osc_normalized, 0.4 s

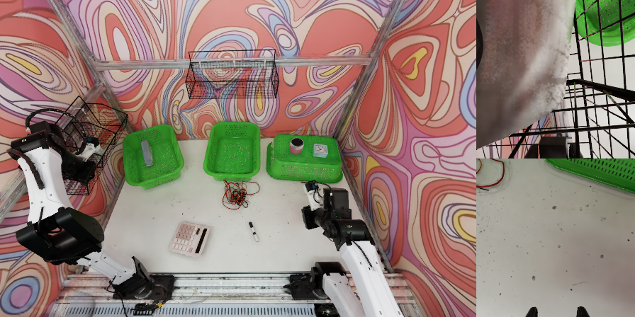R 220 -282 148, 62 15 -77, 25 -97 1, 27. L 302 498 277, 30 19 -94, -16 -96 -25, 20. Camera -122 -52 853, 65 3 -76, 0 -100 -3

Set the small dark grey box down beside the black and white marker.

[0.000, 0.000, 0.000, 0.000, 0.000, 0.000, 0.43, 0.000, 0.000, 0.000, 0.000, 0.000, 0.000, 0.71]
